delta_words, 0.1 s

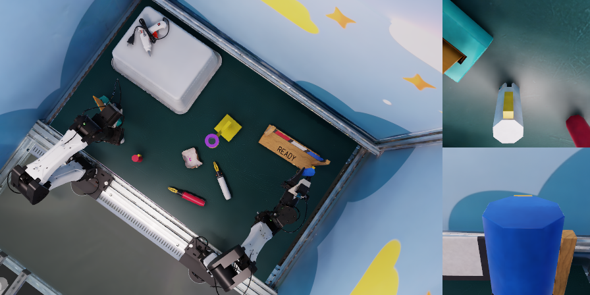R 307 1261 1, 53 4 85, 85 -1 -53, 26. L -413 1347 148, 5 100 3, 96 -4 -29, 54. Camera 1471, 0 100 7, 100 0 0

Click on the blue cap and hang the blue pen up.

R right 2 down 7 away 3 tipnear 1 tipleft 1 close 26 L left 11 down 8 near 10 tipnear 3 cw 1 tipleft 3 open 1
